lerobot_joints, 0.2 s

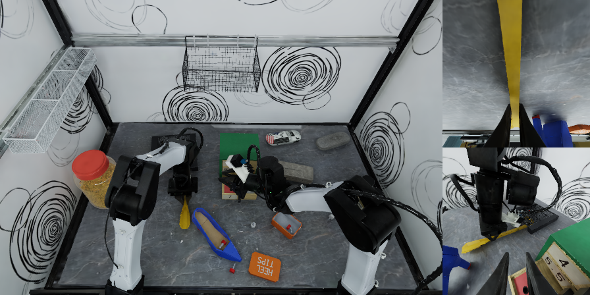R joints 33 109 51 39 -30 -9, 364 42 135, 40 87 -28, 91 -42 0, 26. L joints -18 123 88 -68 5 -21, 327 181 29, -23 -2 -97, 5 -100 1, 13. Camera -117 58 861, 64 -1 -76, 0 -100 1
{"right_j1.pos": 32.9, "right_j2.pos": 108.7, "right_j3.pos": 51.2, "right_j4.pos": 38.5, "right_j5.pos": -30.3, "right_j6.pos": -9.4, "right_grip.pos": 28, "left_j1.pos": -18.3, "left_j2.pos": 123.0, "left_j3.pos": 88.3, "left_j4.pos": -67.8, "left_j5.pos": 4.9, "left_j6.pos": -20.6, "left_grip.pos": 14}

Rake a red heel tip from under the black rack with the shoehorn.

{"right_j1.pos": 32.9, "right_j2.pos": 108.7, "right_j3.pos": 51.2, "right_j4.pos": 38.5, "right_j5.pos": -30.3, "right_j6.pos": -9.4, "right_grip.pos": 28, "left_j1.pos": -16.9, "left_j2.pos": 127.8, "left_j3.pos": 95.8, "left_j4.pos": -71.8, "left_j5.pos": 5.0, "left_j6.pos": -21.7, "left_grip.pos": 0}
